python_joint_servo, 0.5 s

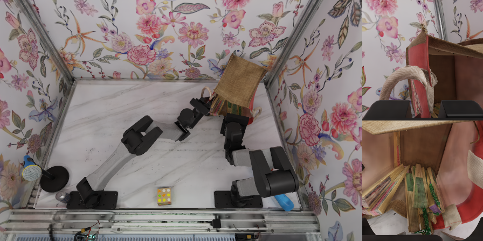R joints 10 78 13 45 26 6, 331 -315 58, 91 -28 -30, -28 -96 5, 54. L joints -51 153 102 70 -8 14, 460 -220 118, 70 -64 32, -62 -76 -18, 8. Camera -198 -43 932, 54 -2 -84, -1 -100 2
right.servo_j([0.180, 1.359, 0.226, 0.787, 0.453, 0.106])
right.gripper.move(0.054)
left.servo_j([-0.899, 2.668, 1.772, 1.225, -0.147, 0.236])
left.gripper.move(0.008)

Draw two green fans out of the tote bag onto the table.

right.servo_j([0.166, 1.417, 0.213, 0.849, 0.433, 0.095])
left.servo_j([-0.900, 2.666, 1.768, 1.227, -0.153, 0.236])
left.gripper.move(0.000)
